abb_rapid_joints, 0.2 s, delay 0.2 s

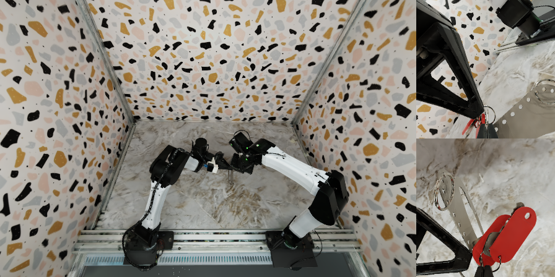R joints 40 93 79 -60 3 59, 275 -82 155, 25 14 -96, -31 -93 -22, 2. L joints -30 130 67 60 90 54, 288 -56 135, -50 -87 0, -54 31 -78, 2. Camera -144 77 874, 64 -3 -76, -1 -100 3
T_ROB_R: MoveAbsJ [40.0,92.7,79.4,-60.1,2.6,59.5], vmax, fine, tool0;
T_ROB_R: g_MoveTo 1.9;
T_ROB_L: MoveAbsJ [-30.4,129.9,67.3,60.0,90.1,53.6], vmax, fine, tool0;
T_ROB_L: g_MoveTo 1.7;

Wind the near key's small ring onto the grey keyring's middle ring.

T_ROB_R: MoveAbsJ [49.6,89.3,71.3,-57.2,12.9,67.9], vmax, fine, tool0;
T_ROB_R: g_MoveTo 0.0;
T_ROB_L: MoveAbsJ [-30.2,128.5,68.0,61.9,88.0,52.5], vmax, fine, tool0;
T_ROB_L: g_MoveTo 0.0;
